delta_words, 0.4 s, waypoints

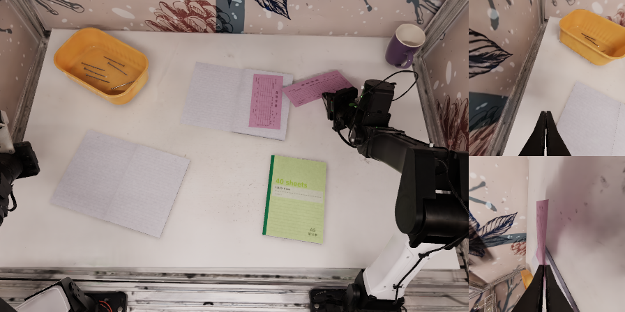R 268 784 509, -32 54 78, 22 84 -49, 1. L -441 729 321, -15 71 69, 98 -1 22, 0. Camera 854, 3 92 40, 100 -3 0

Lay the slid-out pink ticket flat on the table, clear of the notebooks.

R right 84 down 11 away 49 tipnear 1 cw 13 tipleft 1 close 1
